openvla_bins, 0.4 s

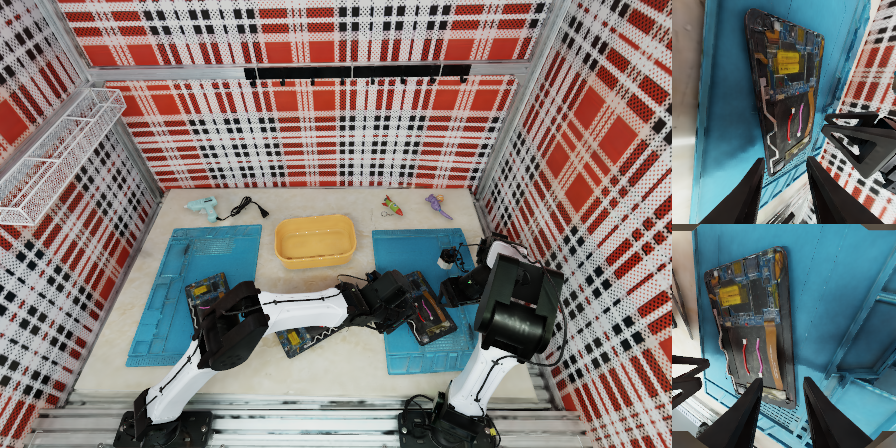R 295 207 907, -35 56 75, 90 -2 43, 42. L 182 233 875, 63 28 72, 69 -64 -35, 43. Camera 873, -2 -65 -76

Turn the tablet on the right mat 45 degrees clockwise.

128 128 128 128 127 129 126 128 129 128 128 129 129 124
